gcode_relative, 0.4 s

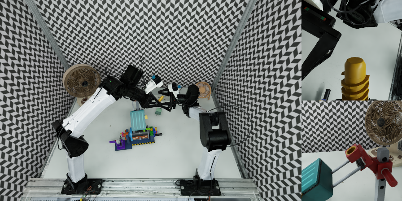R 409 -104 255, 4 100 0, 100 -4 0, 92. L 305 -82 341, 7 -77 -64, -87 -36 33, 21. Camera -114 -60 871, 64 1 -77, 1 -100 -1

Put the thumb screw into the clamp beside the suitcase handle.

T1 G91 G1 X0.0 Y0.0 Z0.0 A0.0 B0.0 C0.0 S92.6
T2 G91 G1 X11.2 Y10.4 Z4.8 A-3.1 B12.6 C7.6 S8.2
